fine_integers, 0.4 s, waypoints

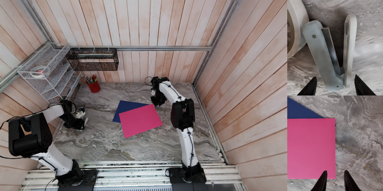R 435 -175 87, -1 0 -100, 31 -95 0, 31. L 293 401 30, -1 0 -100, -19 -98 0, 63. Camera -51 -59 800, 64 -1 -77, -2 -100 0
43491,-17477,8697,31030,4882,-222,3099,29289,40080,2961,-31244,3029,83,6333

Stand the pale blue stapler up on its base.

43427,-17520,8728,30968,4884,-266,2971,29200,40076,2949,-31247,3019,83,2006
